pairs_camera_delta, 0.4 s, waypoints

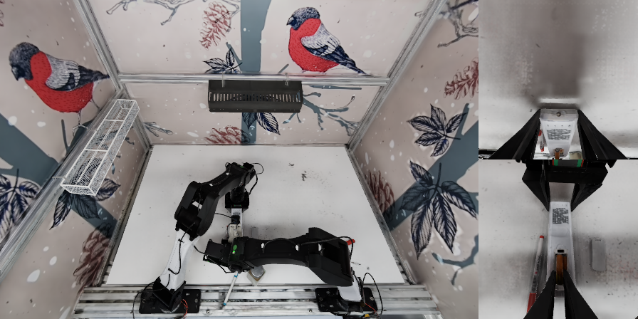R -13 317 833, 0 2 100, 100 -1 0, 9. L -12 226 947, -4 74 67, 100 1 4, 49. Camera 884, 2 -64 -76

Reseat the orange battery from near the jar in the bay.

R: position x=+122 y=-66 z=+29 rotation rx=+4.5 ry=+4.6 rz=+4.4 grip=-7 | L: position x=+10 y=-3 z=+11 rotation rx=+2.6 ry=+1.7 rz=-0.7 grip=-43
